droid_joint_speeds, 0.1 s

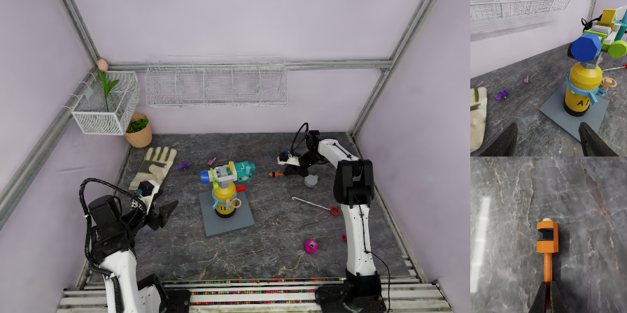R joints 3 146 121 -63 -38 -88, 490 -178 23, 0 62 -79, 100 1 1, 7. L joints 28 44 31 -23 60 32, 255 271 230, 76 -58 -29, -61 -79 -2, 62. Camera -110 67 878, 63 -2 -77, -2 -100 0

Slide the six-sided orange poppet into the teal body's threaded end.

[0.01, 0.00, 0.05, -0.02, 0.02, 0.01, 1.00, 0.00, 0.00, 0.00, 0.00, 0.00, 0.00, 0.32]
